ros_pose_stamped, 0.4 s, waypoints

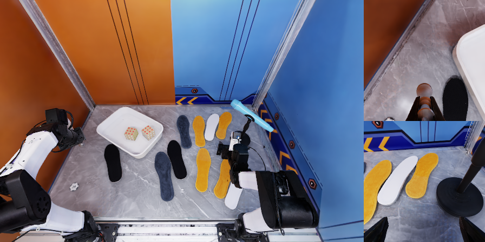R 381 -313 81, 91 -8 -41, -9 -100 -1, 92. L 359 446 156, 43 26 -87, 54 -84 1, 15. Camera -61 -64 788, 65 0 -76, 0 -100 -1
right_pose: {position: {x: 0.3811, y: -0.3128, z: 0.0808}, orientation: {x: 0.839, y: -0.042, z: 0.543, w: 0.021}}
right_gripper: {position: 0.0916}
left_pose: {position: {x: 0.3585, y: 0.4457, z: 0.1559}, orientation: {x: -0.926, y: -0.273, z: -0.250, w: 0.069}}
left_gripper: {position: 0.0154}

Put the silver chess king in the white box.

right_pose: {position: {x: 0.3813, y: -0.3127, z: 0.0811}, orientation: {x: 0.838, y: -0.042, z: 0.543, w: 0.021}}
left_pose: {position: {x: 0.4981, y: 0.3477, z: 0.1541}, orientation: {x: -0.967, y: -0.041, z: -0.253, w: 0.011}}
left_gripper: {position: 0.0000}
